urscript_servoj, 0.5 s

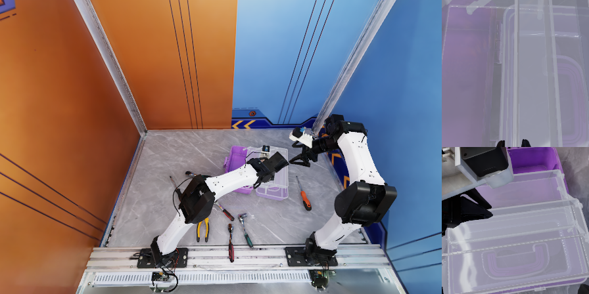R joints -10 99 102 -83 -42 -75, 350 -256 254, 25 63 -73, 93 -38 0, 93. L joints -60 129 116 -45 -26 -40, 347 -137 134, 63 -18 -75, -22 -97 4, 11. Camera -142 63 873, 65 0 -76, -1 -100 -1
servoj([-0.1820, 1.7242, 1.7753, -1.4529, -0.7276, -1.3014]) # right
rq_move(1) # right
servoj([-1.0442, 2.2447, 2.0267, -0.7861, -0.4598, -0.6967]) # left
rq_move(224) # left

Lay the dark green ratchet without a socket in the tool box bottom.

servoj([-0.1823, 1.7244, 1.7691, -1.4469, -0.7251, -1.2992]) # right
servoj([-1.0388, 2.2753, 2.1284, -0.8889, -0.4621, -0.7441]) # left
rq_move(173) # left
